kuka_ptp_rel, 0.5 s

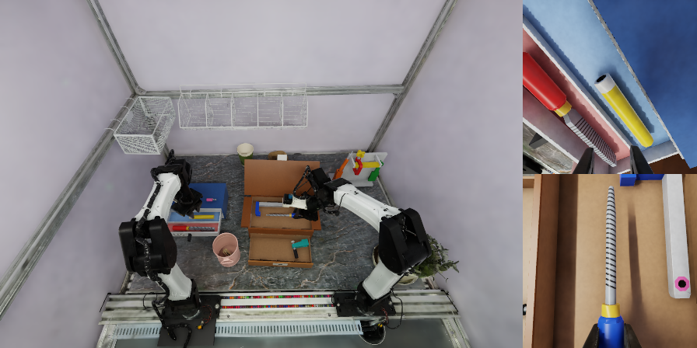R joints 23 98 71 -47 -28 -60, 304 -89 106, 4 53 -85, 100 -7 0, 17. L joints 5 97 83 -77 2 -52, 303 321 138, -2 -5 -100, 84 -54 2, 27. Camera -115 52 888, 63 0 -77, -1 -100 -1

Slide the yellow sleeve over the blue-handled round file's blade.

R: GRIP(0.0)
L: PTP_REL {A1 -2.06, A2 1.10, A3 -0.17, A4 1.75, A5 -0.57, A6 -21.48}
L: GRIP(25.9)
